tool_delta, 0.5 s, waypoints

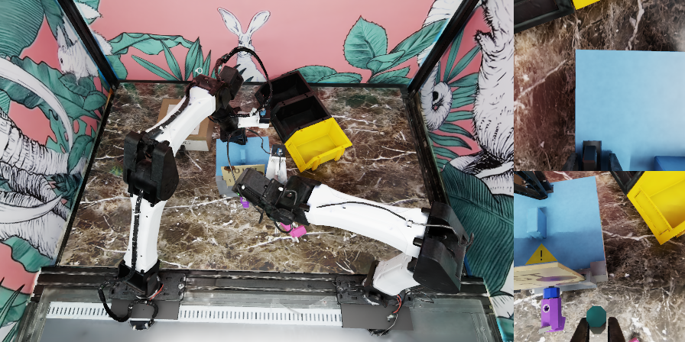R 38 711 338, -4 76 65, 99 9 -5, 12. L -47 765 519, 34 94 2, 7 0 -100, 22. Camera 875, 0 88 47, 100 0 0

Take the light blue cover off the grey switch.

R468590507494450513488 L517516446503490500510
